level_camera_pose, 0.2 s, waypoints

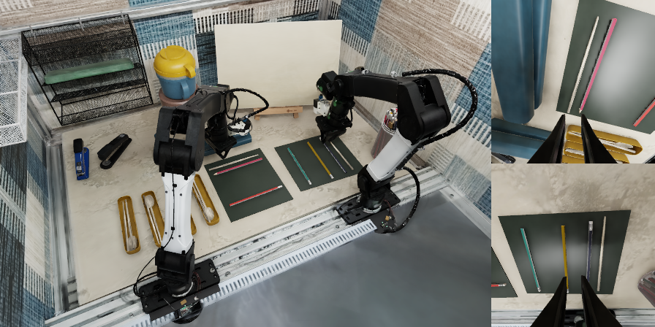R 277 771 814, -7 99 10, 94 3 33, 22. L -78 778 752, 3 100 9, 61 5 -79, 22. Camera 851, 0 74 67, 100 0 0
R569693453493599510594503533022 L481695438503600509561505421022

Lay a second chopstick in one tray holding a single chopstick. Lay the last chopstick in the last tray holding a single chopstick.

R576694455494599512593501538022 L487696441506600507548503412022
